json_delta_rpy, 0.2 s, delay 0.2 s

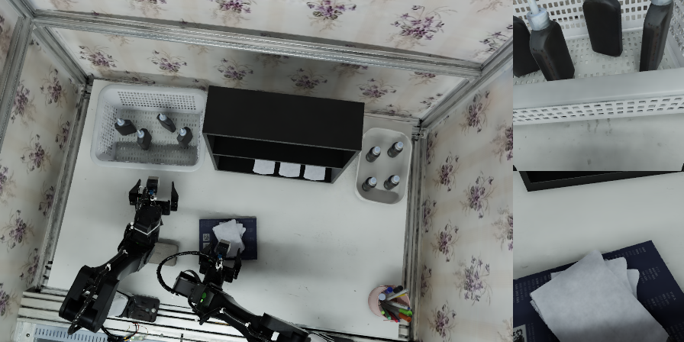R 227 35 63, 84 -8 -53, -10 -99 -1, 80. L 375 285 78, 89 18 -41, 14 -98 -13, 95. Camera 157 -62 1481, 22 4 -97, 20 -98 1

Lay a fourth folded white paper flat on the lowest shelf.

{"right": {"position": {"x": -0.5, "y": -5.1, "z": 2.8}, "rotation": {"roll": -0.6, "pitch": -0.4, "yaw": 7.6}, "grip": 0.85}}
